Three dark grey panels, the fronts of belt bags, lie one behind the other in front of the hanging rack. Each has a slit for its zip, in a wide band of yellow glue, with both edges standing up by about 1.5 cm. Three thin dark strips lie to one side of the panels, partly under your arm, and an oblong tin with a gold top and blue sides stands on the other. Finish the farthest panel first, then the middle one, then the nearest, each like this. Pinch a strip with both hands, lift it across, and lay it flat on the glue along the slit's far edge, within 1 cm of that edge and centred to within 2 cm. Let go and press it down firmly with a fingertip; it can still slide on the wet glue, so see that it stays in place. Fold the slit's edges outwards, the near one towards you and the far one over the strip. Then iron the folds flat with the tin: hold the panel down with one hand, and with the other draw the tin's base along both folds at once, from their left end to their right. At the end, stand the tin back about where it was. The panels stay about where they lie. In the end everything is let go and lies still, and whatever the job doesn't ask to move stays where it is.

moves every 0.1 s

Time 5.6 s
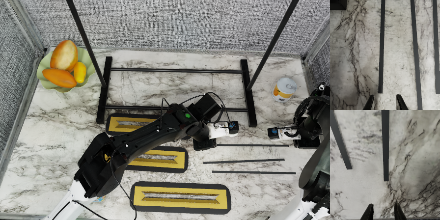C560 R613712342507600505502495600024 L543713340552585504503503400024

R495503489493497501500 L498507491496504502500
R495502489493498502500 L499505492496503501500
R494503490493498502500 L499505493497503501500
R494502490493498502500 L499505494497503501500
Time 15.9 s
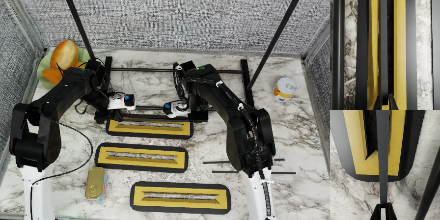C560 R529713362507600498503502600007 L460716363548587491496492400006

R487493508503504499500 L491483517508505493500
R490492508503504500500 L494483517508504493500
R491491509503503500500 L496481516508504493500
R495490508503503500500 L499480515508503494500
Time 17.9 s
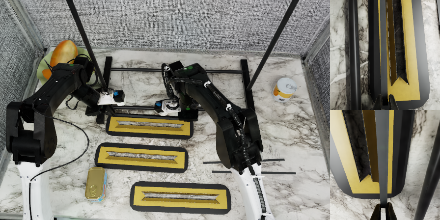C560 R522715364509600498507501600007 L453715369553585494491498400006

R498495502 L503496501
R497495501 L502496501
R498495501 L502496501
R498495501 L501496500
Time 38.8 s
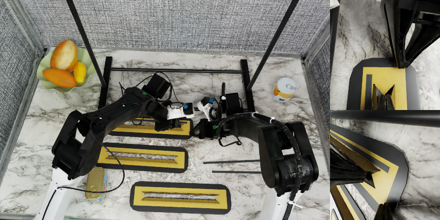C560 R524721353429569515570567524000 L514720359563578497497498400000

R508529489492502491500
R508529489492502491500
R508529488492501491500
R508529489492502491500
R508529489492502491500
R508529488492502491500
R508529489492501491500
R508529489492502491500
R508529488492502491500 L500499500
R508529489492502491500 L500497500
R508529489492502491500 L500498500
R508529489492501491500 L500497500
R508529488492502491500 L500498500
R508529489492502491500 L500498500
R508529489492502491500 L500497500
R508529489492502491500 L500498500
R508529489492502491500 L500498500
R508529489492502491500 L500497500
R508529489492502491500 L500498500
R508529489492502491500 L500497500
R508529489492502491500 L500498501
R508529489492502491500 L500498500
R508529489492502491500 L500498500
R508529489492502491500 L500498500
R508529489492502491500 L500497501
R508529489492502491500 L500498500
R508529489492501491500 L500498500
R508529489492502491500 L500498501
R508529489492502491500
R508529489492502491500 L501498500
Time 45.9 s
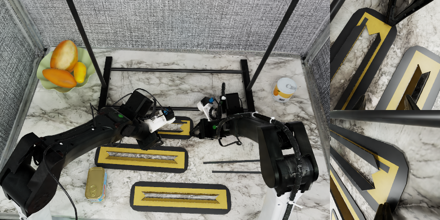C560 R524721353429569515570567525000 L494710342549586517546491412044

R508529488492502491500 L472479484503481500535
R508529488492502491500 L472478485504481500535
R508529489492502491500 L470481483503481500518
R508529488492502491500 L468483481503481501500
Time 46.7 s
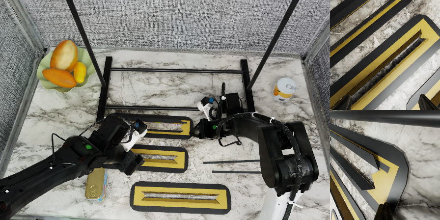C560 R524721353429569515570567525000 L476704326538587531573493432079

R508529488492502491500 L470494483500484503500
R508529488492502491500 L464495476500482503500
R508529489492502491500 L462493475500480503500
R508529488492502491500 L461493475500479504500
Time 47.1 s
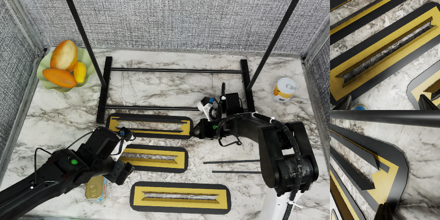C560 R524721353429569515570567525000 L466704318531588536583493444079

R508529488492502491500 L464496479499480504500
R508529488492502491500 L462499478498478505500
R508529488492502491500 L463501479498478505500
R508529488492502491500 L467501481499480505500
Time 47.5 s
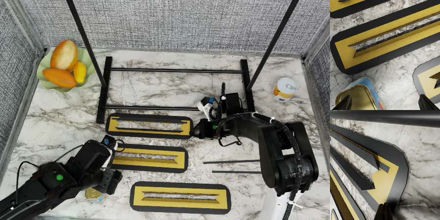C560 R524721353429569515570567525000 L457704310523590538592494460079

R508529488492502491500 L470500484499480505500
R508529488492502491500 L473501487499481505500
R508529488492502491500 L476501490499482505500
R508529489492502491500 L478501492500484505500
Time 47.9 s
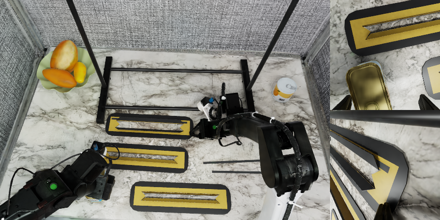C560 R524721353429569515570567525000 L451704306514591538597496475079

R508529488492502491500 L483499495501488504500
R508529488492502491500 L485499496501489504500
R508529489492502491500 L486499497501488504500
R508529488492502491500 L485500496501487504500
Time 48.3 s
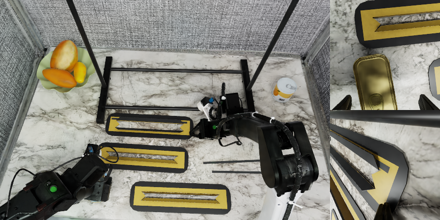C560 R524721353429569515570567525000 L449705304509592538599497485079

R508529488492501491500 L485500496501486505500
R508529488492502491500 L486501497501486505500
R508529488492502491500 L487501499501487505500
R508529488492502491500 L489500501502490504500
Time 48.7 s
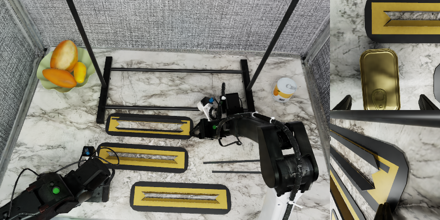C560 R524721353429569515570567525000 L447706302503593537600498496079

R508529489492502491500 L490498502502493504500
R508529488492502491500 L492497502503496503500
R508529488492502491500 L492497502502498504500
R508529488492502491500 L493497502502498504500
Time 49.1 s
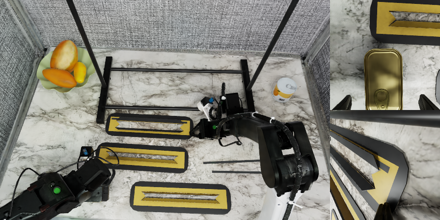C560 R524721353429569515570567525000 L446706302501593538600500500079

R508529488492502491500 L494497501502499503500
R508529489492502491500 L497497502
R508529488492502491500 L499497502
R508529488492502491500 L500497501
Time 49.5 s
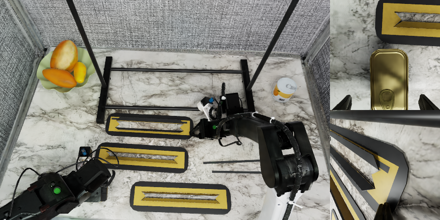C560 R524721353429569515570567525000 L444706302497592539600503500079

R508529488492502491500 L501497501
R508529488492502491500 L502497501
R508529489492502491500 L502497501
R508529488492502491500 L502497501
R508529488492502491500 L502497501
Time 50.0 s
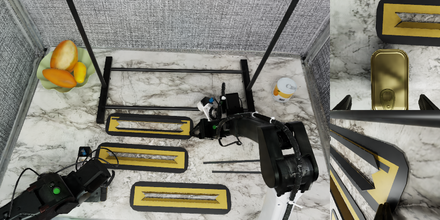C560 R524721353429569515570567525000 L444706302498592539600502501079

R508529489492502491500 L502498501
R508529488492502491500
R508529488492502491500
R508529488492502491500
R508529488492502491500
R508529488492502491500 L502505501
R508529488492502491500 L503509502
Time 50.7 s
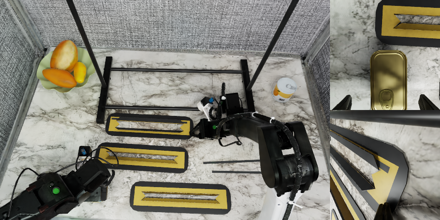C560 R524721353429569515570567525000 L445705303498592540600502501079

R508529488492502491500 L504518503500499500500
R508529488492502491500 L504524504
R508529488492502491500 L502528503
R508529489492502491500 L501524503
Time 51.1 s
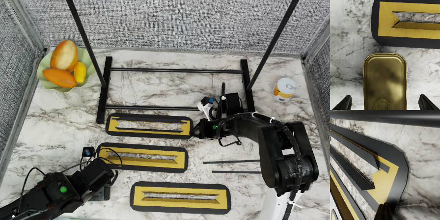C560 R524721353429569515570567525000 L446710304498592539600502500079

R508529488492502491500 L501520503
R508529488492502491500 L500518503
R508529488492502491500 L499517502
R508529488492502491500 L498517501
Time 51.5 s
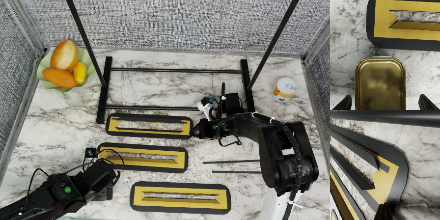C560 R524721353429569515570567525000 L447714305499592540600501500079

R508529488492502491500 L497517501
R508529488492501491500 L496517501
R508529488492502491500 L495514500
R508529488492502491500 L495512500
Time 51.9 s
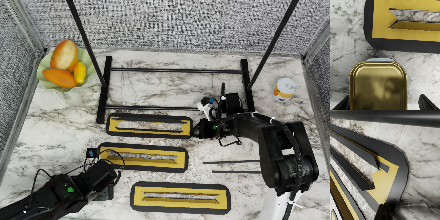C560 R524721353429569515570567525000 L447716305499591541600501501079

R508529488492502491500 L496510499
R508529488492502491500 L495510498498499502492
R508529488492502491500 L494510497498499502492
R508529488492502491500 L494509497498499502484
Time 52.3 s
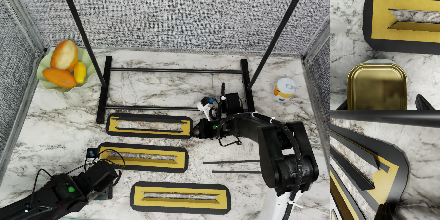C560 R524721353429569515570567525000 L447717305499591540600501501069

R508529489492502491500 L495507497498499501484
R508529488492502491500 L497504498499500501484
R508529489492502491500 L499502499500500500484
R508529488492502491500 L500501499500500500484
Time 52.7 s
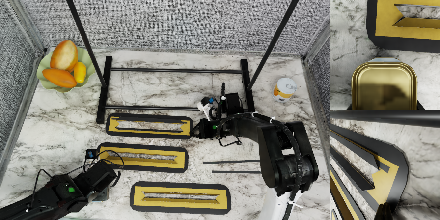C560 R524721353429569515570567525000 L446718305498592540600502502054

R508529488492502491500 L500501499500500500492
R508529488492502491500 L500501499500501500492
R508529488492502491500 L500501499500500500492
R508529488492502491500
R508529489492502491500
R508529488492502491500
R508529488492502491500
R508529488492502491500
R508529488492502491500
R508529488492502491500
R508529488492502491500 L500497500
R508529488492502491500 L500493500
R508529488492502491500 L501480501500501500490
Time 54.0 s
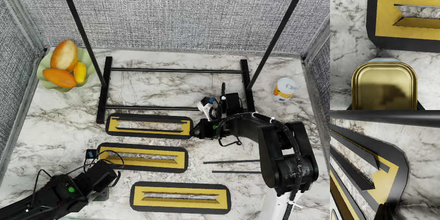C560 R524721353429569515570567525000 L446718305497592539600502502054

R508529488492502491500 L501468502500503500490
R508529488492502491500 L506457514501508499490
R508529488492502491500 L511450528503512497490
R508529488492502491500 L513458539503514498490
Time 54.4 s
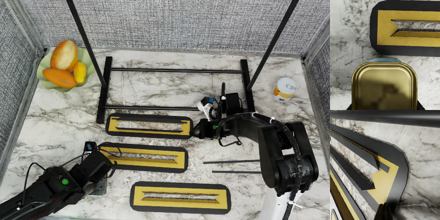C560 R524721353429569515570567525000 L446709309499592539600502497054

R508529488492502491500 L514469542502517499490
R508529488492502491500 L515479541501518499490
R508529488492502491500 L517482545503517498490
R508529488492502491500 L521480550505517496490
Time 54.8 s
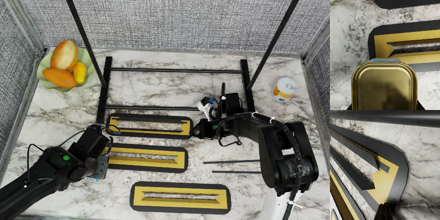C560 R524721353429569515570567525000 L447707320501594534599505485054

R508529488492502491500 L524480555507516495490
R508529488492502491500 L524481557508515494490
R508529488492502491500 L524483558508515494490
R508529488492502491500 L523484558508514494490
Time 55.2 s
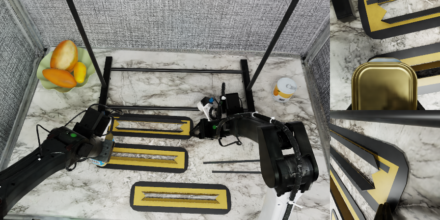C560 R524721353429569515570567525000 L449707332505594534597504475054

R508529488492502491500 L522486558508515494490
R508529488492502491500 L522487558508515494490
R508529488492502491500 L522488557508515494490
R508529488492502491500 L521492553508516494490
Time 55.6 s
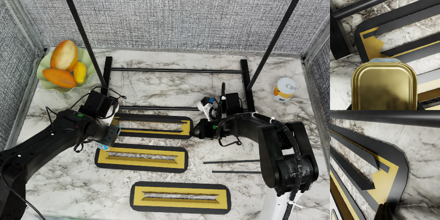C560 R524721353429569515570567525000 L452710346510594533593503464054

R508529488492502491500 L520494546508516494490
R508529488492502491500 L518494539508515494490
R508529488492502491500 L516490532508512495490
R508529488492502491500 L515490527508510494490
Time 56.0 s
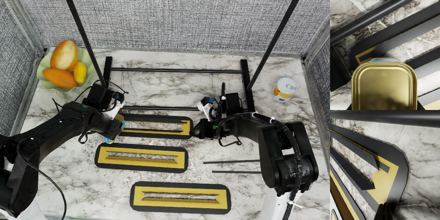C560 R524721353429569515570567525000 L454714354515594531588502452054

R508529488492502491500 L514490524508508494490
R508529489492502491500 L512492522508506494490
R508529488492502491500 L511490520507505495490
R508529488492502491500 L510492518506503495490
